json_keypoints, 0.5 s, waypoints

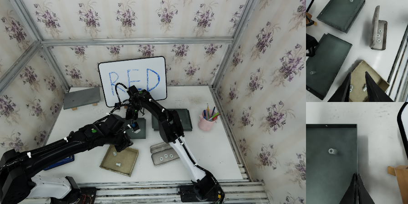R 425 82 44, -2 52 -85, 100 0 -2, 2. L 215 40 137, 27 -48 -83, -89 -46 -3, 28. Camera -146 -66 863, 65 -2 -76, -2 -100 0
{"right": {"points": [427.3, 19.5, 146.3, 414.0, 82.2, 44.3, 435.9, 82.3, 43.8]}, "left": {"points": [181.9, 97.8, 237.1, 193.5, 29.3, 136.4, 236.1, 51.2, 137.8]}}

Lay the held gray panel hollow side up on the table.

{"right": {"points": [428.4, 19.9, 146.5, 416.4, 82.4, 44.2, 436.4, 82.5, 43.9]}, "left": {"points": [179.8, 100.2, 227.5, 185.7, 38.0, 122.5, 227.3, 59.5, 122.5]}}
